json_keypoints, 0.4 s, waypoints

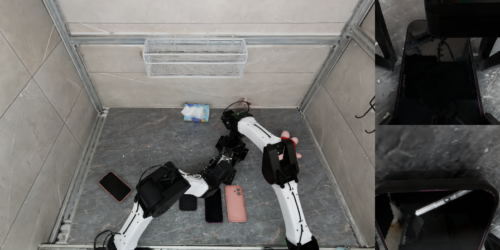R 430 -129 14, -9 4 -100, -51 -86 1, 91. L 371 -97 13, 71 -40 -57, -49 -87 0, 74. Camera -108 68 899, 63 1 -77, 1 -100 0
{"right": {"points": [440.6, -133.0, 133.5, 458.4, -80.8, 13.4, 401.8, -176.4, 14.7]}, "left": {"points": [285.1, -49.5, 81.7, 347.8, -138.6, 12.7, 394.1, -56.3, 13.0]}}

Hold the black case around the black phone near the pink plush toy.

{"right": {"points": [440.6, -133.6, 126.3, 448.0, -97.0, 6.0, 409.0, -163.1, 8.0]}, "left": {"points": [283.7, -47.7, 76.7, 345.0, -134.5, 4.3, 390.9, -54.4, 6.0]}}
